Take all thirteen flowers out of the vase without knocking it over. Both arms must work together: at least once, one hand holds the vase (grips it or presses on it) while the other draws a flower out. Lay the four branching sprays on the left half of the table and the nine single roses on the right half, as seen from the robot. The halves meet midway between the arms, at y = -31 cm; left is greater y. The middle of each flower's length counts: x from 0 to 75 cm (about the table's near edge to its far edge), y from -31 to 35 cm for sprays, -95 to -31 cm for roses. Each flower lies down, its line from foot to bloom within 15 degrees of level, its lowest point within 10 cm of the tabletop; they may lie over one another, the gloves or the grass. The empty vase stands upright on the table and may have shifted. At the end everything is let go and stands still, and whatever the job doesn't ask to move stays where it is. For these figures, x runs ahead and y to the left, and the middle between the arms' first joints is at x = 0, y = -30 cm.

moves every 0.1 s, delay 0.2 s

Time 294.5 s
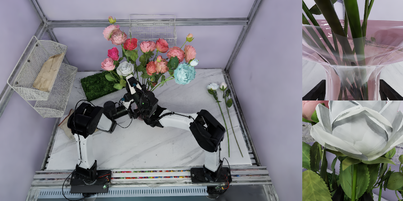C555 R471665401450484585587487548021 L486712395590500544544500410077

hold
R499501500500499500480
R499500500500500500480
R500500500500500500494
hold
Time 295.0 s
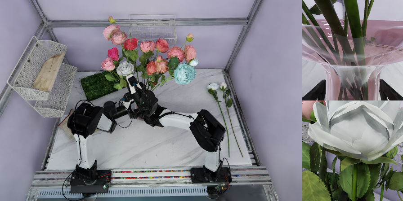C555 R470666402449485585586488550001 L486712395590500544544500410077

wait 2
R497489500
R494478501
R493460498503500501500
R494448495505501502500
R497439486508501504500
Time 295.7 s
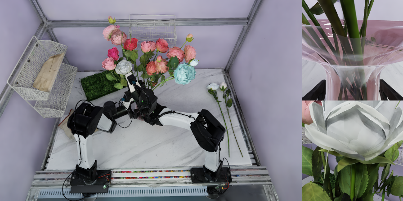C555 R469661403449485585586489550001 L486712395590500544544500410077

R500432478511501505500
R504428471512501506500
R509420467513501508500
R512432472511501508500
R511429475508501508500
